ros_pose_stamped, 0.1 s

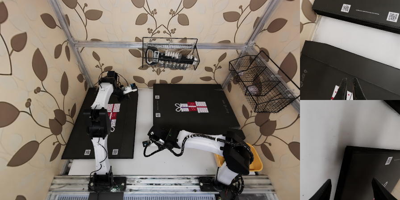R 236 10 85, 48 12 -87, 84 22 50, 63. L 499 222 165, 30 -47 -83, -94 -30 -17, 9. Camera -123 79 885, 64 -1 -77, -1 -100 1
right_pose: {position: {x: 0.2355, y: 0.0095, z: 0.0852}, orientation: {x: 0.591, y: 0.764, z: 0.205, w: 0.159}}
right_gripper: {position: 0.0631}
left_pose: {position: {x: 0.4992, y: 0.2215, z: 0.1650}, orientation: {x: 0.760, y: -0.581, z: 0.273, w: 0.098}}
left_gripper: {position: 0.0085}

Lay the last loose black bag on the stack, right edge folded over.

right_pose: {position: {x: 0.2532, y: -0.0091, z: 0.0853}, orientation: {x: 0.642, y: 0.717, z: 0.198, w: 0.187}}
right_gripper: {position: 0.0658}
left_pose: {position: {x: 0.4954, y: 0.2204, z: 0.1852}, orientation: {x: 0.756, y: -0.581, z: 0.287, w: 0.093}}
left_gripper: {position: 0.0082}
